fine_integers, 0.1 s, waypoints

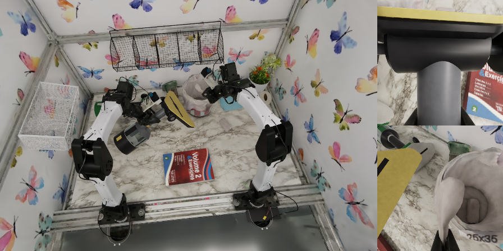R 449 -120 253, 49 56 -67, 67 -73 -11, 6. L 368 121 207, 10 -69 -71, -93 -31 17, 36. Camera -187 3 970, 54 -4 -84, -10 -100 -2
44924,-12014,25255,-24075,-8688,-10046,568,36821,12078,20738,20612,-13799,6847,3629

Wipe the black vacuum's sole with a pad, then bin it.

52825,-12917,22620,-27722,-4669,-10752,0,38468,12315,23986,22224,-9230,9100,0
